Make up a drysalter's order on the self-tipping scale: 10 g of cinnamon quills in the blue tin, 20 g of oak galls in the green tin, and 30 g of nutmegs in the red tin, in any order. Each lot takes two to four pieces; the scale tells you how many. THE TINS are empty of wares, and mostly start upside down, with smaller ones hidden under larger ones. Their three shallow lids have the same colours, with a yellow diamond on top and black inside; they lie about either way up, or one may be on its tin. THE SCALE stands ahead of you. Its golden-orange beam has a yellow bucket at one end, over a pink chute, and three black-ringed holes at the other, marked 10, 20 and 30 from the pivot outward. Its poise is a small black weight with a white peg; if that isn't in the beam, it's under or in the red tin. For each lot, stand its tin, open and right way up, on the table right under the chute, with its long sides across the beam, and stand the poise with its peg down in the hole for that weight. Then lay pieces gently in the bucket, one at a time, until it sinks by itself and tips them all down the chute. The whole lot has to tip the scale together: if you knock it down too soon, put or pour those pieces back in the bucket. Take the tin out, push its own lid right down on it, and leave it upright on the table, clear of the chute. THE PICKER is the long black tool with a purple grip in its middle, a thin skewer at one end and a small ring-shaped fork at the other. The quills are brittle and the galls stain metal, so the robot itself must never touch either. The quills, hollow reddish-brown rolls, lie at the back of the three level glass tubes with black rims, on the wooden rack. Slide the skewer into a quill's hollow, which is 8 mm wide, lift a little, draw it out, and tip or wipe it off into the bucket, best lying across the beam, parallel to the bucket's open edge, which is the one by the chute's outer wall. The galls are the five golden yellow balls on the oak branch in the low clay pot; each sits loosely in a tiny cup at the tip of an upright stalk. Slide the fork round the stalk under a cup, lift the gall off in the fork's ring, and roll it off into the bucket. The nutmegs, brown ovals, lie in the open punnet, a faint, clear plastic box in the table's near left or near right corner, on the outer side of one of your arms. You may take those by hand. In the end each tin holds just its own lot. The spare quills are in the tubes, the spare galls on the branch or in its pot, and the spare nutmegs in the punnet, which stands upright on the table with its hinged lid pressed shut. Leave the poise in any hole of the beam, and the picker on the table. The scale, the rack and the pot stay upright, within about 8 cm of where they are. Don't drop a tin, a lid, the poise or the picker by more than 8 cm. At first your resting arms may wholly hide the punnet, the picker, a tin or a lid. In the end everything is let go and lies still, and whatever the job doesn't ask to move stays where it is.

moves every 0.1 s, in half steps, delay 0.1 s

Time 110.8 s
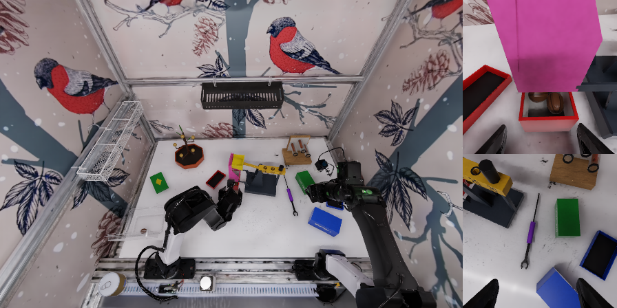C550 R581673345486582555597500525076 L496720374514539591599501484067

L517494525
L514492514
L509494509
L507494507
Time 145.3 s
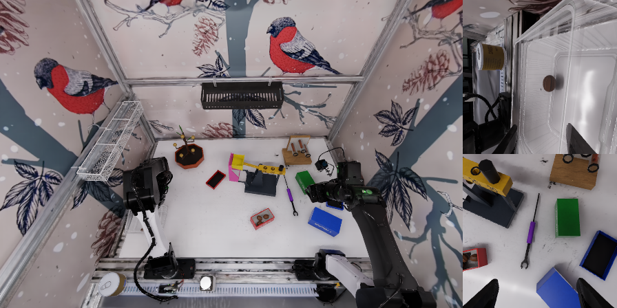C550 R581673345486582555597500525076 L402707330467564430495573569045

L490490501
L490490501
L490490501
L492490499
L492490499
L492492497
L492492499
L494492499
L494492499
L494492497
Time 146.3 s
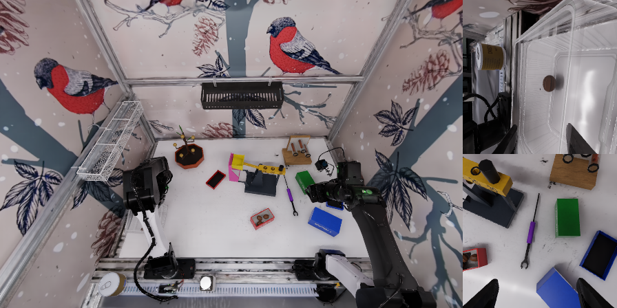C550 R581673345486582555597500525076 L402707331467564431495572569045

L496492497
L498492498
L499494496
L499494494
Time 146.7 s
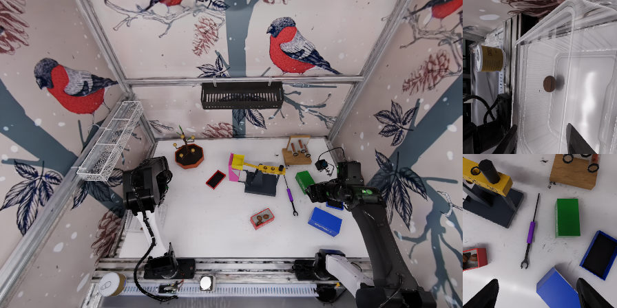C550 R581673345486582555597500525076 L402707331466564431494571570045

L501494494
L501496494
L503496494
L501496492
L503496492
L501496492
L503496494
L501496492
L503496492
L501496492
L501498494496500497513
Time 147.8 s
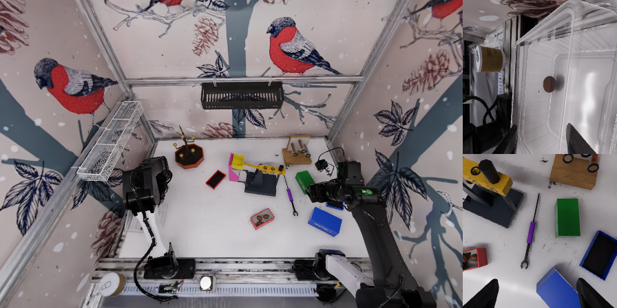C550 R581673345486582555597500525076 L401707331466565432494571570045

L499500494498500498513
L497500493505500497507
L497502492508498497500
L497502490514498498514
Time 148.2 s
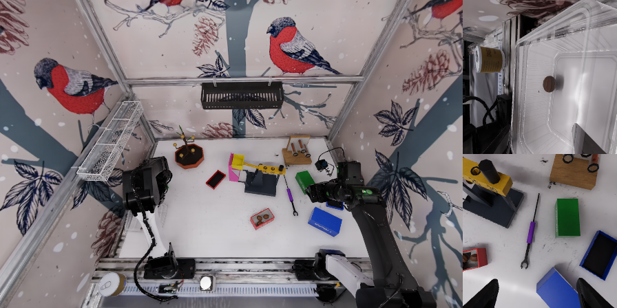C550 R581673345486582555597500525076 L401706330466565432495571570057

L497506493516498498514
L498514500520498501508
L497522506524498502500
L497526508526498502514
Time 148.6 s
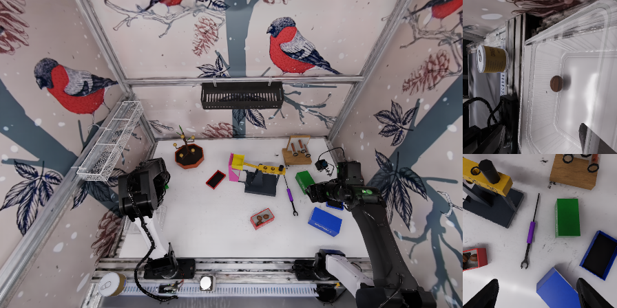C550 R581673345486582555597500525076 L401705326466568435495568573071

L497528510528498500513
L496528514530500500512
L498530516530500500506
L499530518528498500500
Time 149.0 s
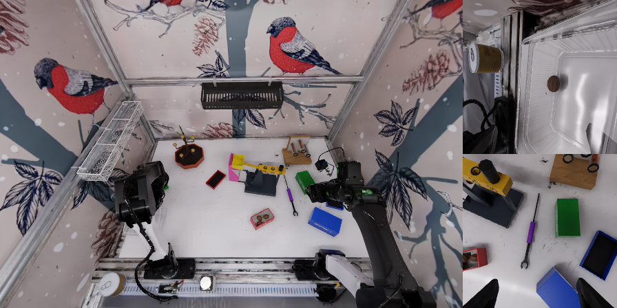C550 R581673345486582555597500525076 L401706324465572440495562578089

L499528518526498500500
L499526518520498499500
L500522516516498498500
L499520518514498498500
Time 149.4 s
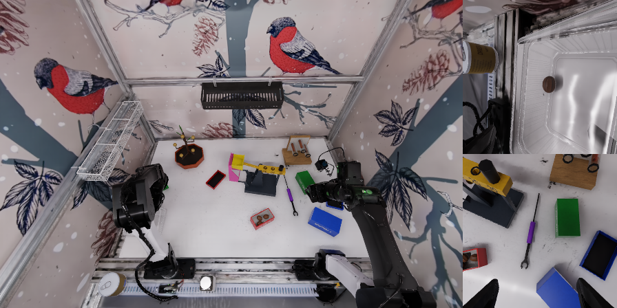C550 R581673345486582555597500525076 L401706323465575444494558581089

L499520518512496498500
L499518518512496498500
L499518518512498498500
L501518518512498498500
L501518520512498498500
